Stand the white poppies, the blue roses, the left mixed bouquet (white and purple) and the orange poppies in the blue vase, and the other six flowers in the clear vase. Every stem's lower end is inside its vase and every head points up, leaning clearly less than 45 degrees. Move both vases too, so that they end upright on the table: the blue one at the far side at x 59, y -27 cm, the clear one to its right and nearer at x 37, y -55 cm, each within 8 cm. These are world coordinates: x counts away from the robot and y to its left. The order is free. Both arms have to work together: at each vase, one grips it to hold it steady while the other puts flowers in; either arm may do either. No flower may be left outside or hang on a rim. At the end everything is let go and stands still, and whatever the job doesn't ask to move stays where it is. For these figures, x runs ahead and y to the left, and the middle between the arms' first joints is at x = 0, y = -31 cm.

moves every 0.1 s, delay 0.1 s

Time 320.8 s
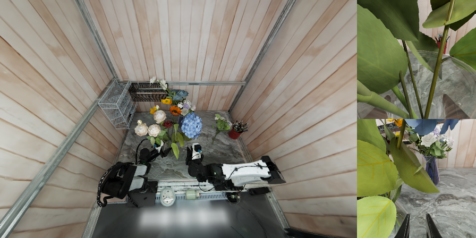C550 R524660324475522594597514522020 L487684340581500559559500419067

R588518523473514492500
R580519526471513493500
R567523534470512494500
R552525538470509494500
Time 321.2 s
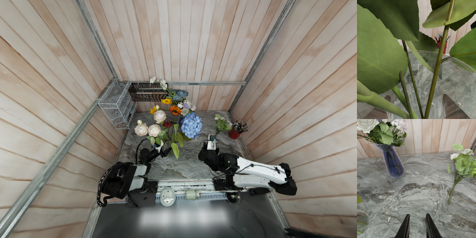C550 R555665335502546589600505495020 L487684340581500559559500419067

R536526546471505495500
R524525552473503497500
R515523559475502498500
R510522565478502499500
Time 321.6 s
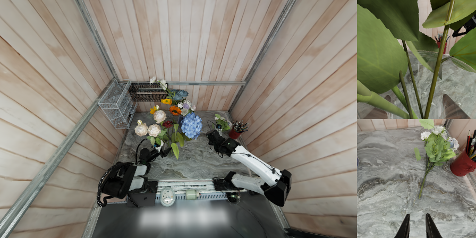C550 R575676351526570567596488476020 L487684340581500559559500419067

R509518569481504500500
R511517570482506499500
R514519569481508498500
R517521567481509497500
